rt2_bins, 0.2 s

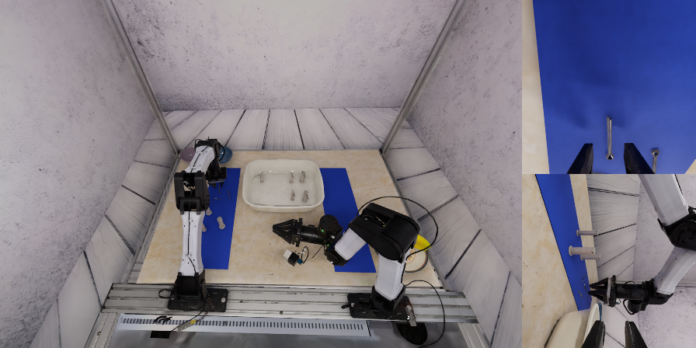R 214 36 127, 17 98 -3, 1 3 100, 14. L 486 316 31, -1 1 -100, 16 -99 -1, 23. Camera -157 50 862, 65 6 -76, 4 -100 -4

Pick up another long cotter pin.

0 128 128 128 128 128 128 213 128 128 128 128 128 128 192
